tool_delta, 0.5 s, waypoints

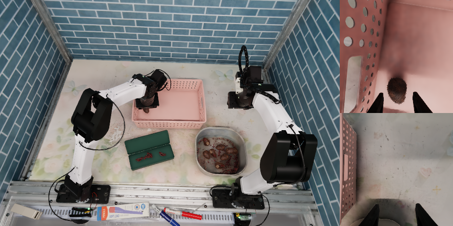R 300 730 508, -1 89 45, 100 0 1, 48. L -93 828 553, -11 95 30, 98 6 18, 39. Camera 877, 2 85 53, 100 -2 0

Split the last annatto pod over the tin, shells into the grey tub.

R500500500500500500501 L495499515502498502501
